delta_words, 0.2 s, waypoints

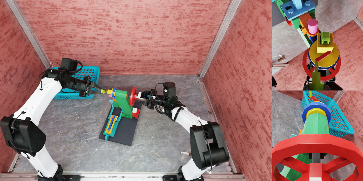R 16 670 497, -90 25 36, 20 -50 84, 28. L -181 622 500, 76 62 18, 21 -51 84, 16. Camera 882, 1 78 63, 100 -1 0

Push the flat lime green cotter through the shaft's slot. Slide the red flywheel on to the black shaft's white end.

R left 10 away 2 tipaway 0 close 6 L left 4 down 12 near 10 tipleft 1 close 6
